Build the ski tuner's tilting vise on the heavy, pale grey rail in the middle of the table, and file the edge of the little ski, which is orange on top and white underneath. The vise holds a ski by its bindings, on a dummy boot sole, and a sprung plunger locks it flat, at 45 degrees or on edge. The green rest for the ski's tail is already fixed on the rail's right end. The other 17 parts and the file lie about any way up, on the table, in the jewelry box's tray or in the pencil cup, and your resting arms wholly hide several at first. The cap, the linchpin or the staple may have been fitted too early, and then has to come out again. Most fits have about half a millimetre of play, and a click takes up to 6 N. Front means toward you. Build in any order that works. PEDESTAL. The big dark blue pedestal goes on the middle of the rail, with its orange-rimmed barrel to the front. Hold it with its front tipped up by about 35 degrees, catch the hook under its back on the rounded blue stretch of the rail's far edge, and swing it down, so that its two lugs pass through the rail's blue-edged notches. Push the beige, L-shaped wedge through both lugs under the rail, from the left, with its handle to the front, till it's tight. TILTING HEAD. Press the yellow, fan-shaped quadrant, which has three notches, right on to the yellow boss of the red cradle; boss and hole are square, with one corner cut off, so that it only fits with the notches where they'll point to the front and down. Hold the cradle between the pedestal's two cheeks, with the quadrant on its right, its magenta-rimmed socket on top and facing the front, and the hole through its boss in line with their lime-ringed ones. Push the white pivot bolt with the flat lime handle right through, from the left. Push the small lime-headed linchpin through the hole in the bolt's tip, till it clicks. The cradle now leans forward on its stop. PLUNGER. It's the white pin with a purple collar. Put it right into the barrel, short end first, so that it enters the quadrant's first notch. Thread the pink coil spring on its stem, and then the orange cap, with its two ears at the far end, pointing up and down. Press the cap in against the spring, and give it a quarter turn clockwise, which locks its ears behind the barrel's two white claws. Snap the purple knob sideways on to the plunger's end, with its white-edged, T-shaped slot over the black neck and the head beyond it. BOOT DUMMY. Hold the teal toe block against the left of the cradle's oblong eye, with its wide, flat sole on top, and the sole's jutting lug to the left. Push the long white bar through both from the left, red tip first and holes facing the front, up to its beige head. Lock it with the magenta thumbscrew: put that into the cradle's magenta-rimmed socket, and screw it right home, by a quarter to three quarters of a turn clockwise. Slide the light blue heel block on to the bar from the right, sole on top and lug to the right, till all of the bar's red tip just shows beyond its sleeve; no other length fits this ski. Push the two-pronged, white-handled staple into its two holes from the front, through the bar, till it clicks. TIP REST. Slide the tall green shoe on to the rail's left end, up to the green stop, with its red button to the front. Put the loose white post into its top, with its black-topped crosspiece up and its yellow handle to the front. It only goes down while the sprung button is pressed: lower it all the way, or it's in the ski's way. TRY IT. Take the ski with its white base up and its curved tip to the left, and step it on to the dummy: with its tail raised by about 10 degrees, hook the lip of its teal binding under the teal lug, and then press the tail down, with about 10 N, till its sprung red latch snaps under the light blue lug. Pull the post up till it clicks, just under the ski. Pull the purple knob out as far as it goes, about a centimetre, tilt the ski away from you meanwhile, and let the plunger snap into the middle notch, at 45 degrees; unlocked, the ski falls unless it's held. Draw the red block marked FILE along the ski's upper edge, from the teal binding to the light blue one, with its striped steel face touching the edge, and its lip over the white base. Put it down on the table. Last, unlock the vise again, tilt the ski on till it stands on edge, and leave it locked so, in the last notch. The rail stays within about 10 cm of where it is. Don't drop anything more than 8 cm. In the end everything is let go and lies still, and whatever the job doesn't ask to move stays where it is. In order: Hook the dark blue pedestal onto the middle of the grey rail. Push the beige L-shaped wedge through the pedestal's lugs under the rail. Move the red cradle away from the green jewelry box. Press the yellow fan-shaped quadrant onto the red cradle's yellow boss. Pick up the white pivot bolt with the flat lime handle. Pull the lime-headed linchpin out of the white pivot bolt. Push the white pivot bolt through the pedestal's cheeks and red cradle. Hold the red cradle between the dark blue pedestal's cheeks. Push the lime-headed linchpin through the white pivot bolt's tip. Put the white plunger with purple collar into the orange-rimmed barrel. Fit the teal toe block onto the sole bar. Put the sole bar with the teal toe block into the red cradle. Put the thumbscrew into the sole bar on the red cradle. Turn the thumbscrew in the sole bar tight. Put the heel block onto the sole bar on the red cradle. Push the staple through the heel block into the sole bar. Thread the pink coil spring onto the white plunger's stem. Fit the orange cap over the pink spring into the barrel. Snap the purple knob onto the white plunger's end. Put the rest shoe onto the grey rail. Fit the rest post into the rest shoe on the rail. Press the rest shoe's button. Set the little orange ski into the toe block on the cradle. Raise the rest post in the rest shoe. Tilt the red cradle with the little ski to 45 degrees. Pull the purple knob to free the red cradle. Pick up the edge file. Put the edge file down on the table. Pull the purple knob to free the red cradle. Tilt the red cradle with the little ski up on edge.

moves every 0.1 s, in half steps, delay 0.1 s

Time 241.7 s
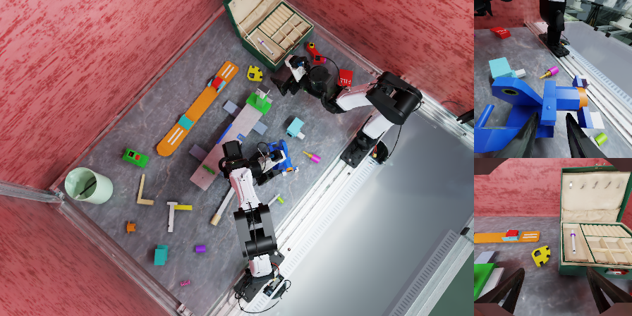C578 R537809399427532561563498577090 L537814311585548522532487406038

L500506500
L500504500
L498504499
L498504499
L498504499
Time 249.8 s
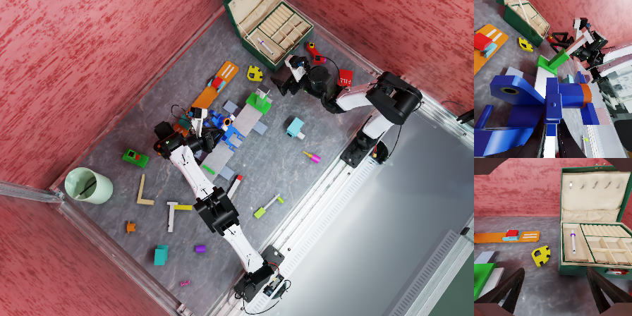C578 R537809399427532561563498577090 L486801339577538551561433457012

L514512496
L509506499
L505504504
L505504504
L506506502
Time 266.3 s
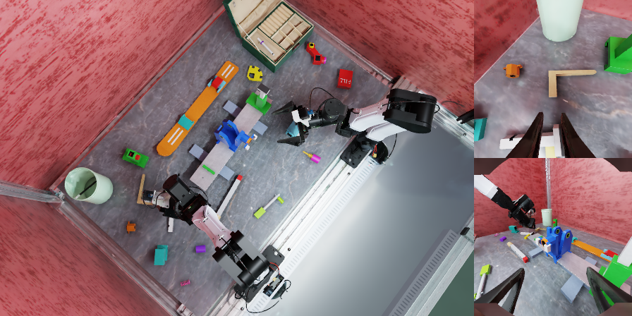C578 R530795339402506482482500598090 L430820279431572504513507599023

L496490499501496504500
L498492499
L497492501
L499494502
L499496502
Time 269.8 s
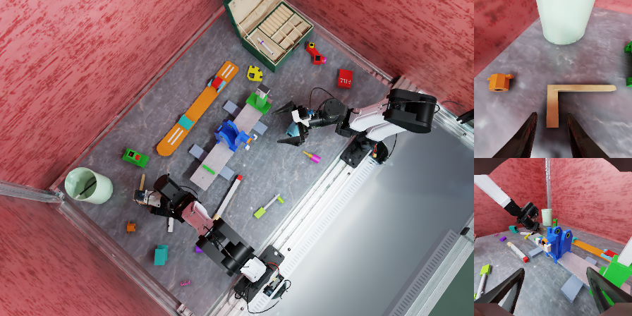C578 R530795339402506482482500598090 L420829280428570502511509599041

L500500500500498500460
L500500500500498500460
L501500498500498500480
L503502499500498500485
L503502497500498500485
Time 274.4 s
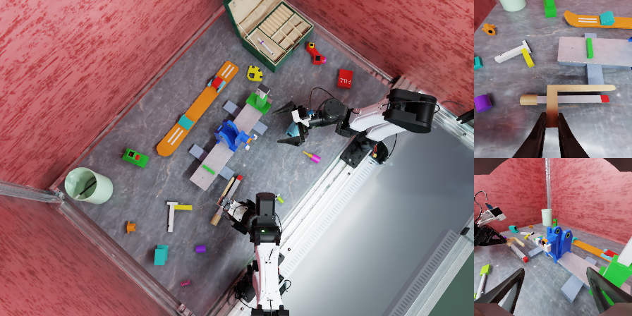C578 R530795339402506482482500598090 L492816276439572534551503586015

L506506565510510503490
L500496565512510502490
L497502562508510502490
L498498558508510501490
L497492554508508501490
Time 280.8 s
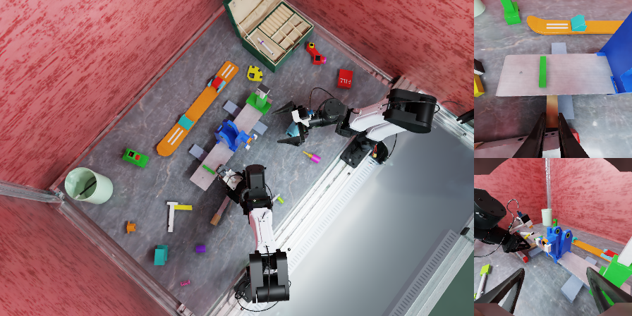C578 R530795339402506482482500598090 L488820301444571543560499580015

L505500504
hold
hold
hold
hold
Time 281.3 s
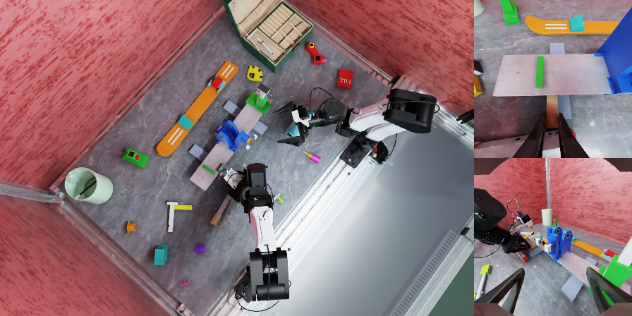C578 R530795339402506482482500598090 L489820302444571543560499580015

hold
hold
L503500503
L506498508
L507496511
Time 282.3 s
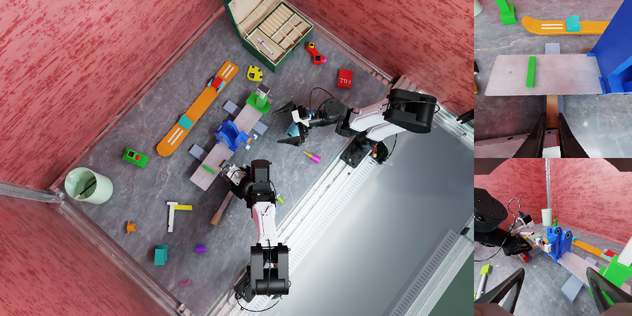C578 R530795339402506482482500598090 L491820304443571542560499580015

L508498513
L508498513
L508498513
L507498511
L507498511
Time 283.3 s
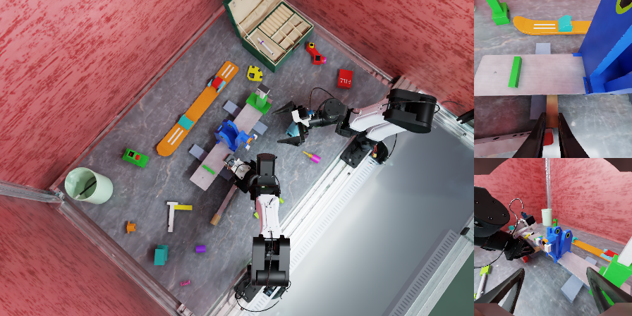C578 R530795339402506482482500598090 L495820310444571543560499580015

L507498511
L508498513
L508498513
L510498516
L508498515
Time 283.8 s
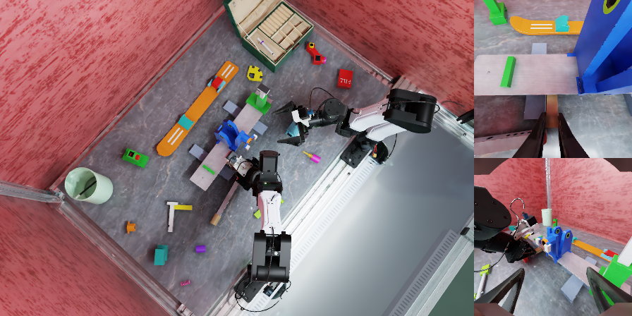C578 R530795339402506482482500598090 L496820312443571542559500580015

L508498513
L508498513
L508498513
L506498513
L504498508
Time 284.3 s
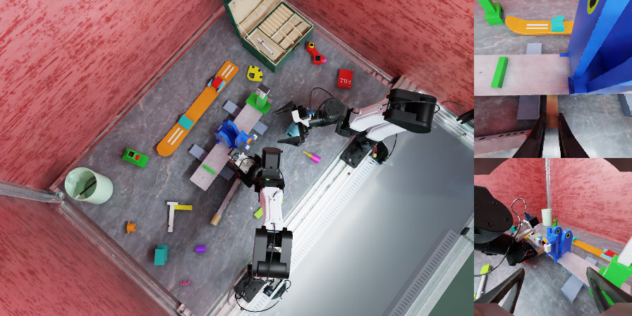C578 R530795339402506482482500598090 L498820314443571542559500581015

L502498507
L502498507
L502500507
L502500507
L502498507
L502498507
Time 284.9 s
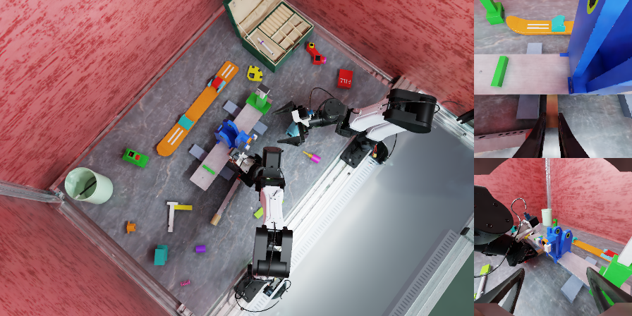C578 R530795339402506482482500598090 L498820314443571542559500581015

L502500507
L502498507
L502498507
L502498507
L512496516505506497490
L520492523508508494490
L524490529509510492490
L524490529509510492490
L529488533511512491490
L532486538514514490490
L535484541514516488490
L540482545517516487490
L543480550517518487490
L547480551519520485490
L545480550519520485490
L545480550519518485490
L545480550519518485490
L545480550519518485490
L545480550519518485490
L545480550519518485490
L545480550519520485490
L545480550519518485490
L535484541514514488514
L526488531511512491512
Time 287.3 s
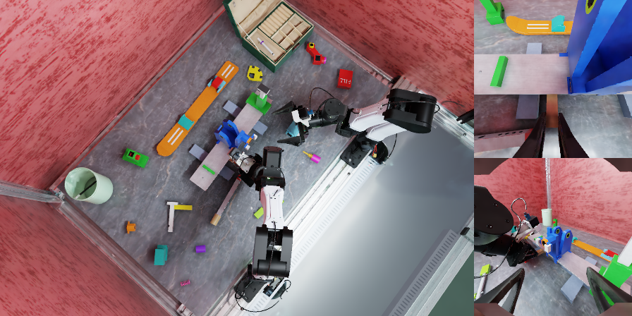C578 R530795339402506482482500598090 L498820314443571542559500581016

L520490523509508492510
L507492511508502496500
L502494507506500496500
L501496504505500497500
L496498499503498499500
L493500496503496499500
L489500490500494500500
L489502490
L489502490
L489502490
L489500490
L489502490
L492500491
L492500491
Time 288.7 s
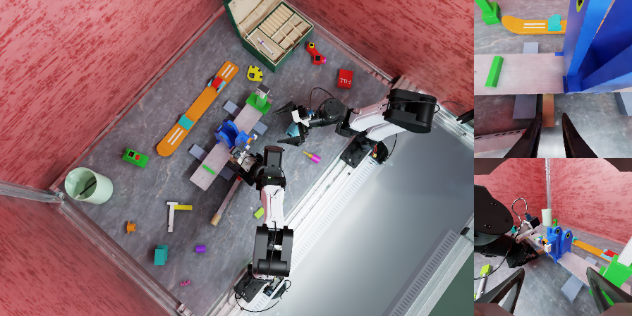C578 R530795339402506482482500598090 L499820315444571543560499580026

L492502491
L492502491
L496502492
L498502493
L498500493
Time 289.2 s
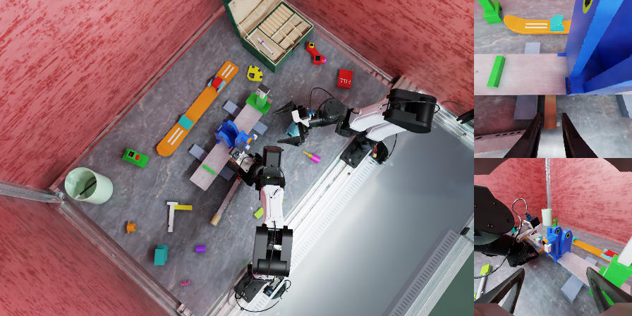C578 R530795339402506482482500598090 L498820315443571542559499581026

L499500496
hold
hold
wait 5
L506498506
L513500513
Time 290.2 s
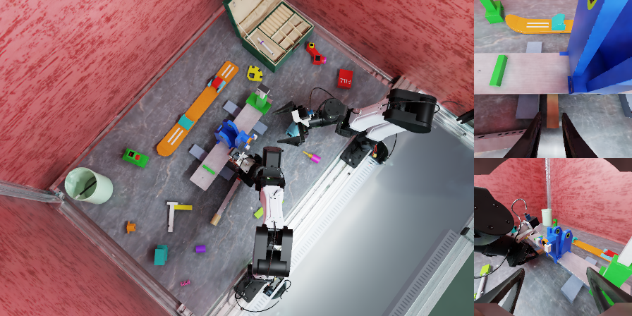C578 R530795339402506482482500598090 L498820314443571541559500581026

L523494526506504496500
L531488540511508491500
L530490537511508491500
L533492540512510489500
L538488546515512486500
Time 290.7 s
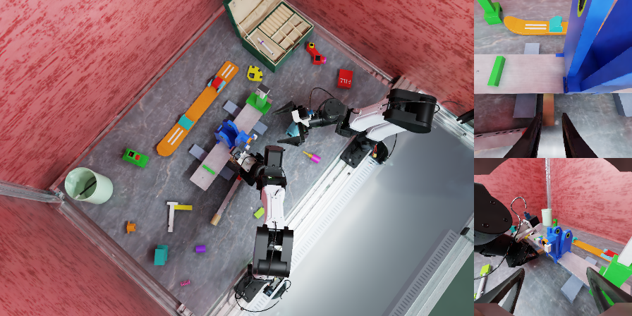C578 R530795339402506482482500598090 L499819315443571542559499581026

L544486552518514485500
L544486552518514485500
L547482557520514483500
L552480561523514482500
L554478566523516480500
L558476569526518479500
L563474573526518479500
L564474575528520478500
L564474575528520478500
L564474575528520478500
L562474575528520478500
L562474575528520478500
L562474575528520478500
L562474575528518478500
L562474575528518478500
L562474575528518478500
R512506523492510491482 L543480556520514483500
R521512545483522482482 L524488535514508490500
R532516559475530473491 L510494516506504496500
R537532569469536467500 L492500498500498500500
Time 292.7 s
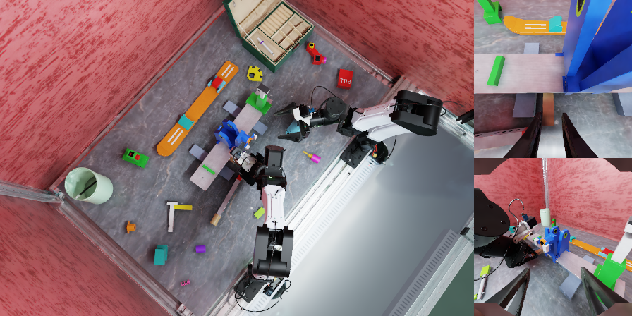C578 R533793343401507487487503599073 L500819315444571542559498581026

R538550571465538459500 L508480482500502500500
R537560573462538454500 L523460468499504502500
R535552568464536457500 L519436460505514504500
R532540563466534462500 L508424461509522505500
R526534548470528469500 L497442465506522506500
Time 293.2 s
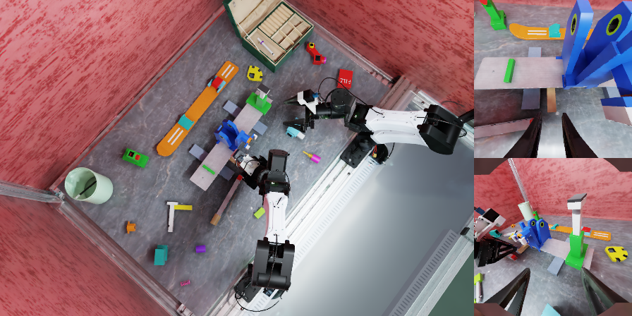C578 R539798355404526506511521597073 L502809310445568548562495578026

R531532548472530470500 L493442475508530507500
R533526553472532470500 L494444479510538507500
R527514547478526478500 L497456489508534507500
R530512550476528477500 L499442496517540507500
R534518551473530474500 L503438499520548509500
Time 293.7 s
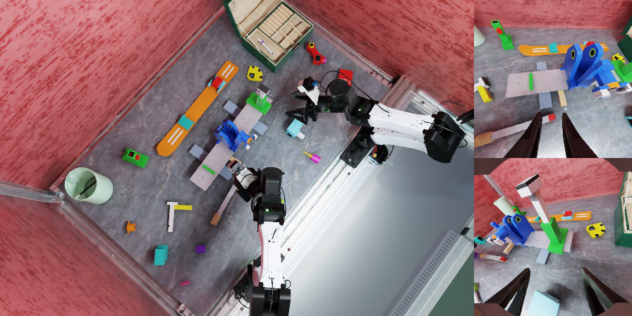C578 R544803364411542516531532590073 L498796303449561561573493568026

R539518561469536471500 L497438489522554511500
R540516563470538469500 L502430492525558512500
R543522562469538467500 L509438499527562513500
R546524559469538467500 L513450500527566515500
R548524560467538466500 L516462501527568515500
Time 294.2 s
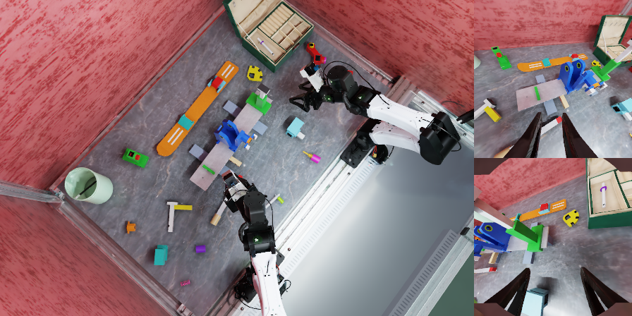C578 R551806376425561525556539573073 L491786295462548579587489549026

R551520558468538469500 L520462502530570518500
R551518558468538469500 L525468502532572519500
R551520556468538469500 L527470500536574520500
R550520554468538469500 L530474499538576521500
R552520555469538467500 L532474498539578523500
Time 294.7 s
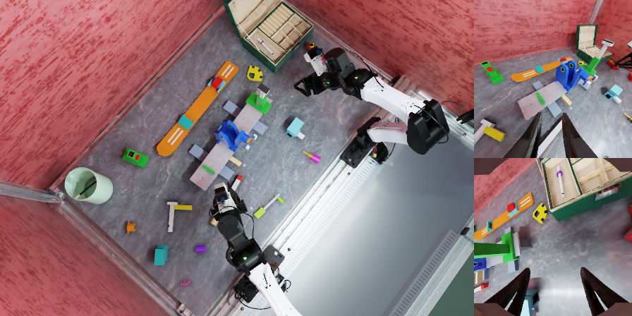C578 R558810388444579526577538551073 L486787289481536591596489524026

R552518553469538467500 L532474491541580524500
R554516553469538467500 L532480487542578526500
R557516552469538467500 L537478491535564522500
R557518550469538467500 L542468499529550522500
R559518546467540466500 L541460505523536520500
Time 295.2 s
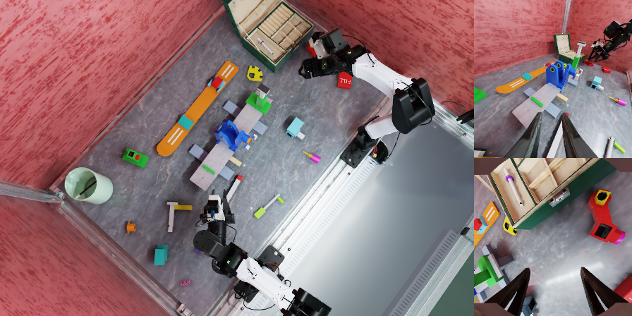C578 R565813401465591521592529525073 L486789286507521597599491495026

R559518544467540466500 L530466504517526518500
R549512524475530473500 L522476503513520513500
R548512520476526476500 L518480502511516510500
R546510513476524476500 L516484503508514507500
R543508522476526476500 L510492501505508504500
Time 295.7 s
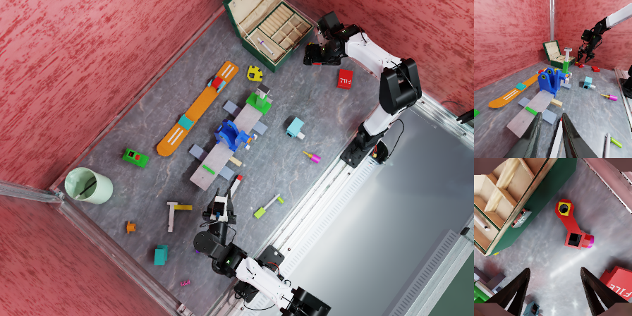C578 R571815410481597512598518505073 L489785286515515598599499485026

R537506514481520479500 L504498501
R536506505483518482500
R535504501485516482500
R534504505484516484500
R532504506486516485500
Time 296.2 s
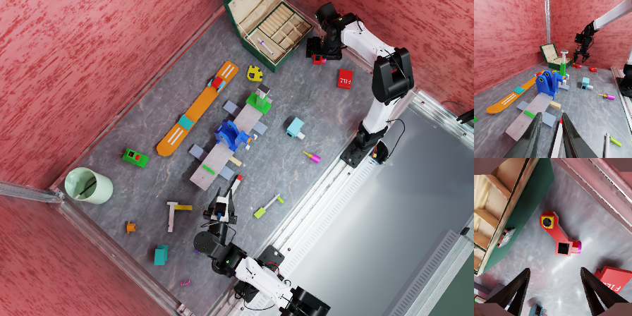C578 R574817415489599507599511495073 L489784286517514598599500483026

R532504506486514485500
R532504504486514485500
R530504504486514485500
R528502498487512487500
R525500493489508488500
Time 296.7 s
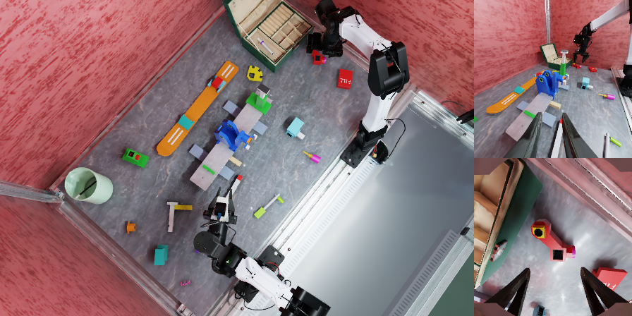C578 R576818418494600503599506489073 L489784286517514598599500483026

R522498490490506491500
R522498490492504491500
R520500492494504492500
R520500492494504492500
R517500493494504494500
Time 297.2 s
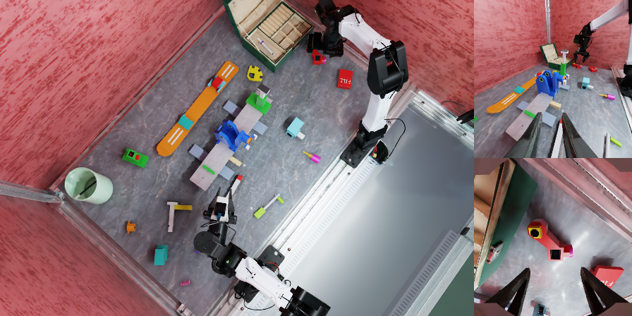C578 R577817417496600501599504488073 L489784286516514598599500483026

R512500495496504494500
R507500498
hold
hold
hold
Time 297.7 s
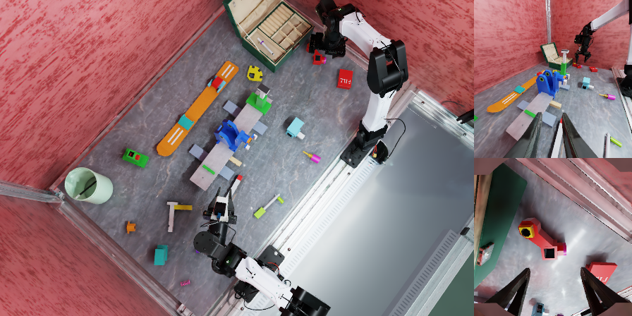C578 R579817416499600499599501486073 L489785286516514598599500484026

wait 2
R495520503502496501500
R495536503503494499500
R493548502503494499500
R497550497501494496500
R497544497501494498500
R496536499
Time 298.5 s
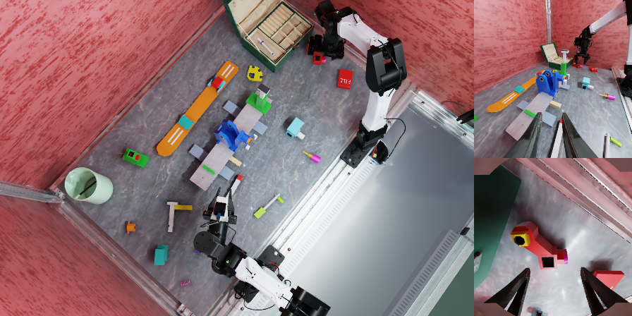C578 R579823417500600500599500486073 L489785286516514598599500484026

R494532498
R495524496
R496524494
R496526492
R497530491
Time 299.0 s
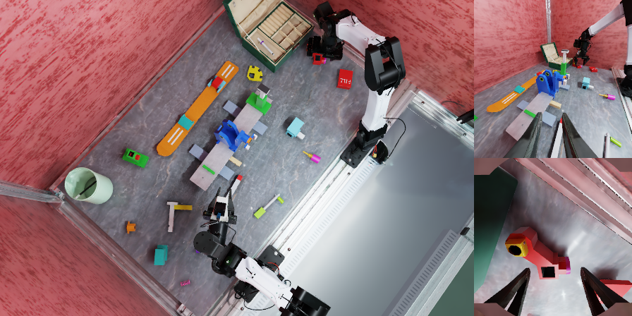C578 R579826418500600501599501486073 L489785286516514598599500484026

R497530489
R497524491
R496516492
R496514492
R497512491
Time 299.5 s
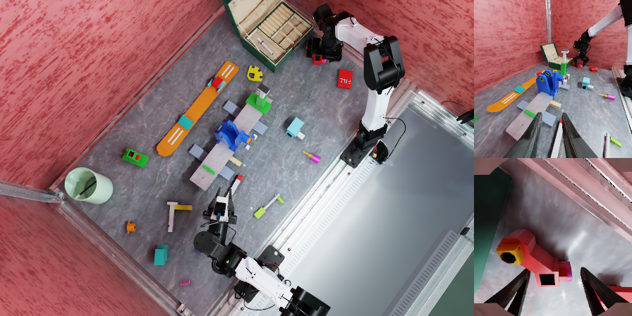C578 R579828418500600501599501486073 L489785286516514598599500484026

R497512489
R497512489
R497510491
R497506495
hold
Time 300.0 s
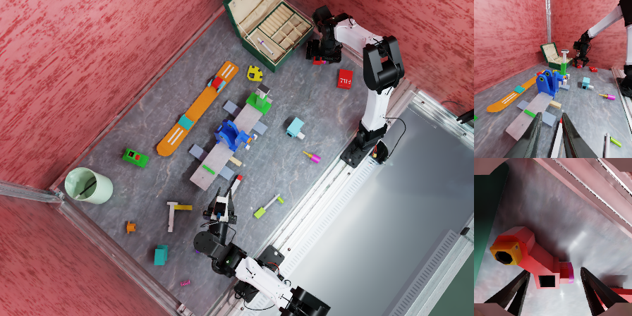C578 R578830417500600500599500488073 L489785286516514598599500484026

hold
hold
hold
hold
R501500498500500500460
R501500498500500500460
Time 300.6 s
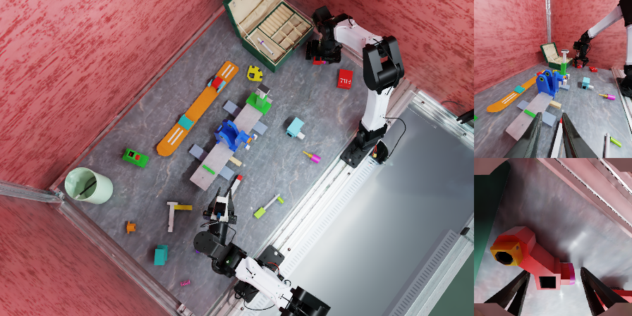C578 R578830417500600500599500489054 L489785286516514598599500484026

R500500500500500500460
R500500500500500500460
R500500500500500500460
R500500500500500500460
hold
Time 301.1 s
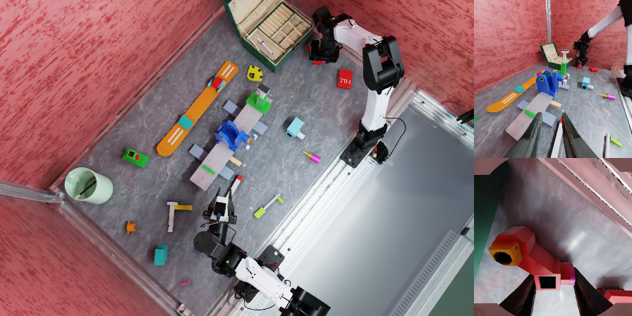C578 R578830417500600500599500489047 L489785286516514598599500484026

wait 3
R499470496
R499440491500502500490
R497432463500508500490
R492428439504512501490
R491436438505514504490
R490456427503522503490
R486474426501528503490
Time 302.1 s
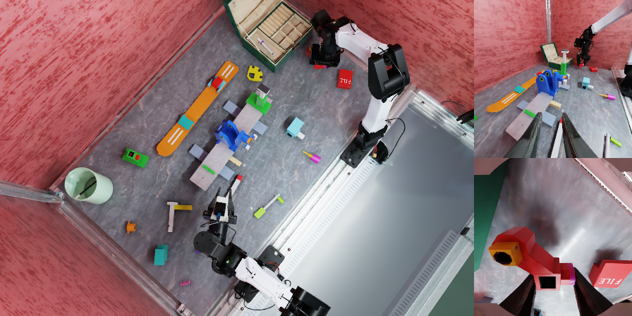C578 R577822407500600500599500486047 L489785286516514598599500484026

R483484417501532504490
R484480444504528506490
R471482467506534506490
R459488485508538509490
R458494486506534508490
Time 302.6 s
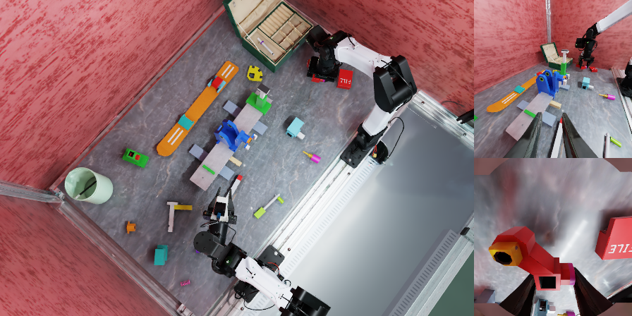C578 R573822394501600499596498472047 L489785286516514598599500484026

R461498496504532508490
R466498508504530508490
R469498511502524507490
R475502511502516507490
R479502512504512508490
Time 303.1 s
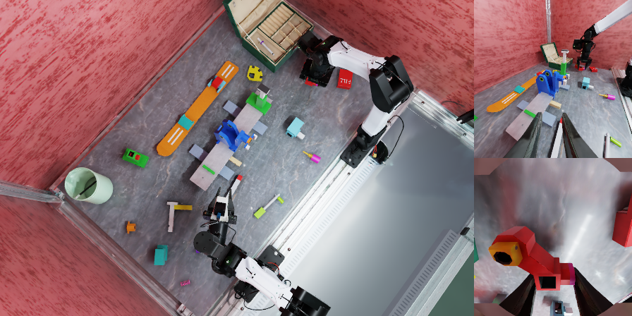C578 R569825392502600499591498460047 L489785286516514598599500484026

R481502513504508508490
R484506510504506508490
R487512506501504504490
R491514503501504504490
R491508503501504504490
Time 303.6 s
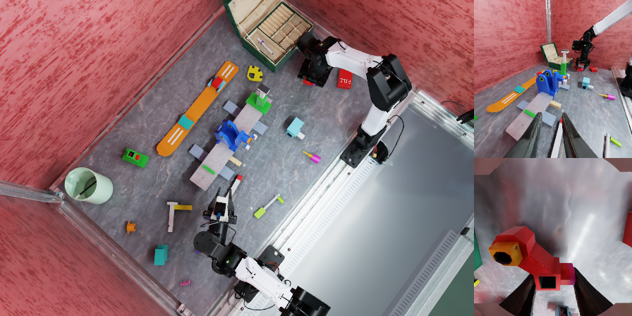C578 R567827394500600501591500458047 L489785286516514598599500484026

R493502502501504504490
R491496503501504504490
R493496502
R494496500
R494496500
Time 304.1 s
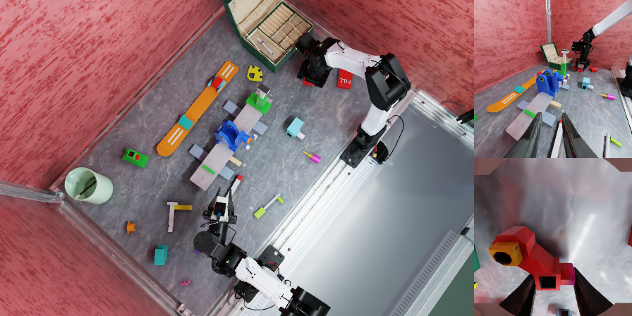C578 R567828394500600501590501457047 L489785286516514598599500484026

R494496500
R494496500
R496496501
R497496501
R497496503
